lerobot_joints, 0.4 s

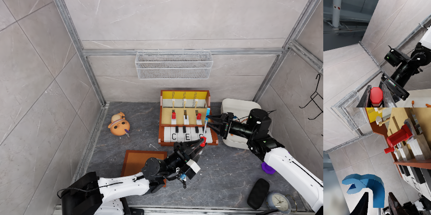R joints 17 77 58 8 -49 104, 339 -69 325, 39 91 -12, -38 5 -92, 31. L joints -57 73 31 73 5 45, 187 -16 385, 38 -76 53, -43 -65 -62, 17. Camera -102 92 877, 67 7 -73, 8 -100 -2
{"right_j1.pos": 17.3, "right_j2.pos": 76.9, "right_j3.pos": 58.3, "right_j4.pos": 8.2, "right_j5.pos": -49.3, "right_j6.pos": 103.9, "right_grip.pos": 33, "left_j1.pos": -57.4, "left_j2.pos": 72.7, "left_j3.pos": 31.0, "left_j4.pos": 73.4, "left_j5.pos": 5.0, "left_j6.pos": 44.9, "left_grip.pos": 18}

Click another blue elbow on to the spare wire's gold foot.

{"right_j1.pos": 10.8, "right_j2.pos": 68.1, "right_j3.pos": 54.1, "right_j4.pos": 0.5, "right_j5.pos": -53.7, "right_j6.pos": 97.7, "right_grip.pos": 34, "left_j1.pos": -57.5, "left_j2.pos": 69.8, "left_j3.pos": 32.5, "left_j4.pos": 66.7, "left_j5.pos": 2.6, "left_j6.pos": 43.5, "left_grip.pos": 0}
